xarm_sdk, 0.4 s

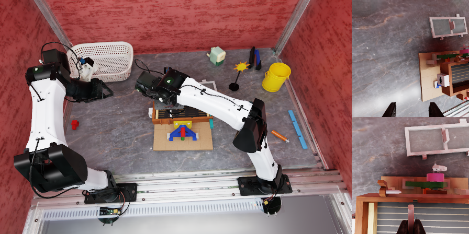R 300 50 184, 49 -5 -87, -3 -100 4, 5. L 309 285 242, 37 -45 -81, -12 -89 43, 35. Camera -133 34 831, 49 0 -87, -5 -100 -2
right.set_servo_cartesian([300.2, 50.4, 184.4, 177.5, -29.3, -0.6])
right.set_gripper_position(49)
left.set_servo_cartesian([308.8, 285.0, 241.6, 152.0, -22.8, 3.7])
left.set_gripper_position(339)

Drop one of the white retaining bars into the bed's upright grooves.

right.set_servo_cartesian([301.1, 44.0, 175.4, 175.7, -29.8, 0.2])
right.set_gripper_position(0)
left.set_servo_cartesian([307.8, 283.6, 242.0, 151.5, -22.6, 3.7])
left.set_gripper_position(347)
